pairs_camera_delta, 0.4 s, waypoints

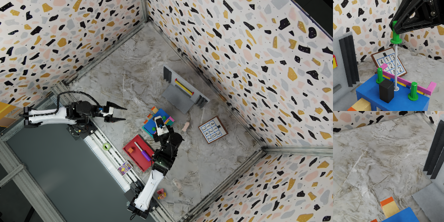R -38 53 1162, -31 -75 58, 94 -33 7, 10. L -216 16 1185, 99 12 4, -11 98 -16, 47. Camera 1508, 0 -16 -99

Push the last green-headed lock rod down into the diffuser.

R: position x=+0 y=+2 z=+11 rotation rx=+0.6 ry=+0.5 rz=-0.1 grip=-10 | L: position x=+0 y=+0 z=+0 rotation rx=+0.1 ry=+0.1 rz=+0.0 grip=+1
